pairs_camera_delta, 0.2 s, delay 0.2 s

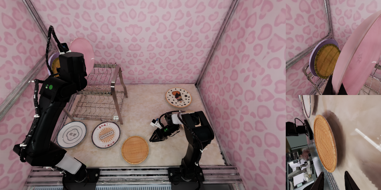R 63 299 847, -80 58 17, 46 39 79, 32. L -342 -137 593, -57 -49 66, 82 -36 44, 7. Camera 890, -1 -64 -77

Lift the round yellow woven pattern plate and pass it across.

R: position x=-1 y=+0 z=-2 rotation rx=-2.0 ry=-0.5 rz=+1.1 grip=+1 | L: position x=-55 y=-9 z=+22 rotation rx=-3.6 ry=-11.3 rz=-0.9 grip=-7
